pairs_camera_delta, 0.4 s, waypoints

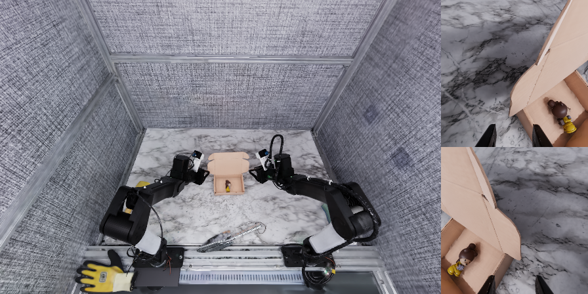R 167 118 919, -62 -6 78, 77 -25 59, 36. L -78 125 916, 57 -7 82, 81 21 -55, 34. Camera 881, 1 -64 -77

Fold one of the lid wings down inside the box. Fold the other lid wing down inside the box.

R: position x=+7 y=-8 z=+0 rotation rx=+5.5 ry=-10.9 rz=-7.4 grip=+1 | L: position x=-3 y=-9 z=-3 rotation rx=+5.8 ry=+10.8 rz=+7.6 grip=+4
